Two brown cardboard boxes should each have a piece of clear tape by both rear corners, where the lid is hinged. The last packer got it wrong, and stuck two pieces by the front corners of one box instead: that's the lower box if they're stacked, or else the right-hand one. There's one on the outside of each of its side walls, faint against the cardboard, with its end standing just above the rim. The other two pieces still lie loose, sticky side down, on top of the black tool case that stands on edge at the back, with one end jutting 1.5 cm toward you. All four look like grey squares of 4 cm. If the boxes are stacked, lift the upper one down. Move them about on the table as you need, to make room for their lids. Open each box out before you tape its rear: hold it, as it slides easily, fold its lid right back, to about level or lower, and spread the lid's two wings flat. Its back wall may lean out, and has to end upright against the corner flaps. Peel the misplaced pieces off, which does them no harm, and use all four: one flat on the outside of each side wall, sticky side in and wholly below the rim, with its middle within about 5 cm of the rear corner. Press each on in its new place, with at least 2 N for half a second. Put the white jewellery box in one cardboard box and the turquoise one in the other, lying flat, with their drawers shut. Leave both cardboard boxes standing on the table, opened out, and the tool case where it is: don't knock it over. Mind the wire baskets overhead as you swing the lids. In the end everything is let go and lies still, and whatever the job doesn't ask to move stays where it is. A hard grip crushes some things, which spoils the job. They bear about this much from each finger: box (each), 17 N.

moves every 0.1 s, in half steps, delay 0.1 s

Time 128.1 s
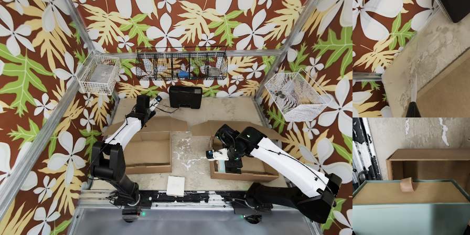C553 R556673310497600502512498599092 L445668397493561579565563458001

R564496519501492497500 L468500447486486480500
R567498522498492496500 L469502444483486480500
R581498531 L463504440482484478500
R562498520499494498500 L469500448486486480500
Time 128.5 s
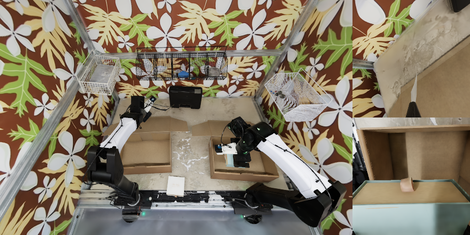C553 R567673316498600503514497599092 L439670392492568573574553458001

R557498520499490498500 L472496449487486480500
R559496528499490498500 L473496447485486479500
R574494539502496499500 L466494443484484477500
R555492533502494499500 L475488452488486481500
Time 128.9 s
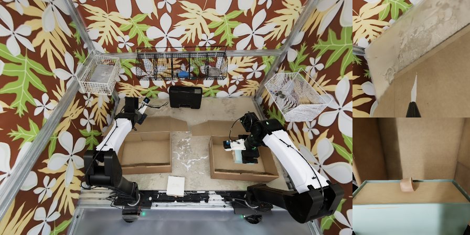C553 R577674320499600500514500599092 L433672386493575566581543460001

R527490518504492500500 L468484447486484478500
R505490506504490500500 L459482438484480472500
R500490500503494501500 L466482448486484478500
R500490500 L465484439484482477500
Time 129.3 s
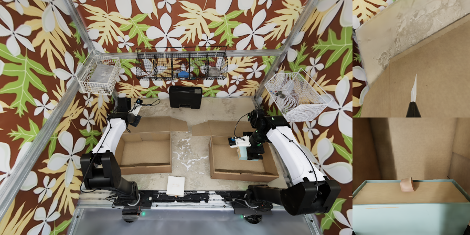C553 R581674323499600501512499599092 L426673381494581559588532465000

R500490500 L466488434479482472500
R500490500 L474488444484486477500
R501492497 L466490439483482475500
R500494496 L470494432479482472500
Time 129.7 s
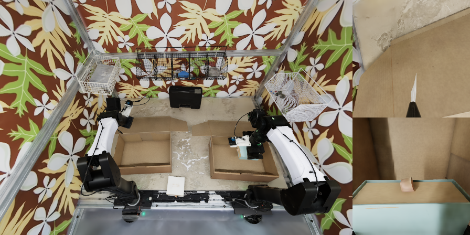C553 R581673323499600502510498599092 L418673374498587550594519472000

R500496496 L477494442484486477500
R500496496 L472494440480484474500
R500498496 L472502436476482470500
L479502446478486475500
